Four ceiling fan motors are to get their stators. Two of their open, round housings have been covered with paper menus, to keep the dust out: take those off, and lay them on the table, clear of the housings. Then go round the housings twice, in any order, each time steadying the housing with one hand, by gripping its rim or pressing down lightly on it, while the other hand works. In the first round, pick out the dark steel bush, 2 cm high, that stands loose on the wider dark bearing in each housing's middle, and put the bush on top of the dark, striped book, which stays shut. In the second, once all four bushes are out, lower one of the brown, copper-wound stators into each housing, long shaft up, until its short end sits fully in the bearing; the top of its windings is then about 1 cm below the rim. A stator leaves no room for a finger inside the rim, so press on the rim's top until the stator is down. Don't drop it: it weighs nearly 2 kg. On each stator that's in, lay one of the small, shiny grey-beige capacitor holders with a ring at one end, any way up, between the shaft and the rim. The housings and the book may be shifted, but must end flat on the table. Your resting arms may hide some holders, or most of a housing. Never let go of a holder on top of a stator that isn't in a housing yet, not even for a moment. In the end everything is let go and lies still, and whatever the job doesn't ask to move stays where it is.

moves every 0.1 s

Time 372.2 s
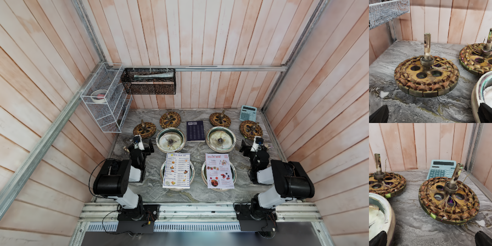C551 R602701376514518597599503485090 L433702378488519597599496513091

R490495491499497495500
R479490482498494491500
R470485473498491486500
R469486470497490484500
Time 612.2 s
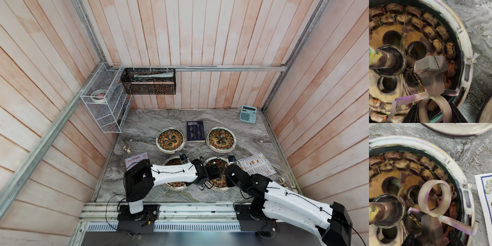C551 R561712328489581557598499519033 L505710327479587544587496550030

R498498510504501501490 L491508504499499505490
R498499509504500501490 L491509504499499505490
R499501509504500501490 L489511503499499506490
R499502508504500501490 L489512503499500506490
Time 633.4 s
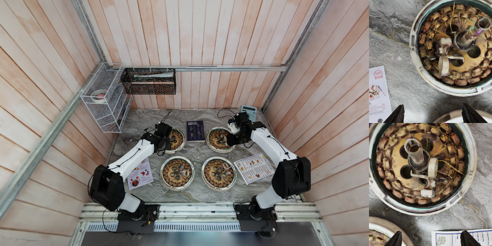C551 R571696371492595531596500526060 L465696365491588548598500518058

R502491493 L498490489
R502493494 L498491491
R501494495 L499492493
R501494495 L499492494
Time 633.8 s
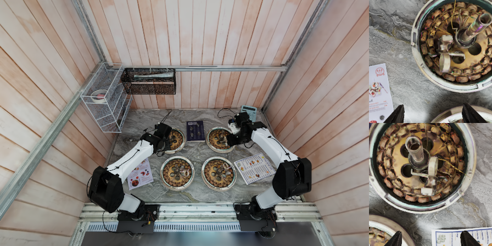C551 R571695370492595531596499526060 L465695363491588547598500518058

R501494495 L499492495
R502494495 L499492495
R501495496 L499493496
R500497498 L498496498
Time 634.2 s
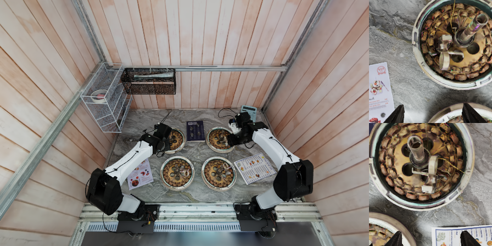C551 R572693369492594532596499526060 L465694362491587548598500518058

L498499499
hold
hold
hold
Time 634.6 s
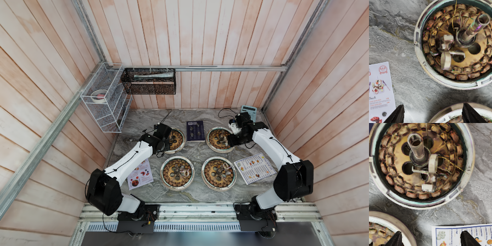C551 R572693369492595531596499526060 L464693362490587548598500519058

hold
hold
hold
hold
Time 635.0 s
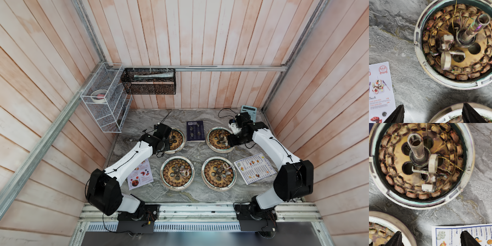C551 R572693369492595531596499526060 L464693362490587548598500519058

hold
hold
hold
hold
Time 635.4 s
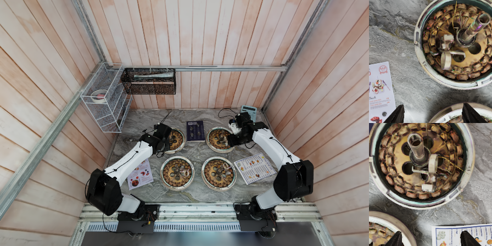C551 R572693369492595531596499526060 L464693362490587548598500519058

hold
hold
hold
hold
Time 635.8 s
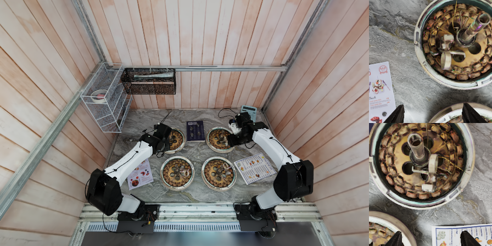C551 R572693369492595531596500526060 L464693362490587548598500519058

done
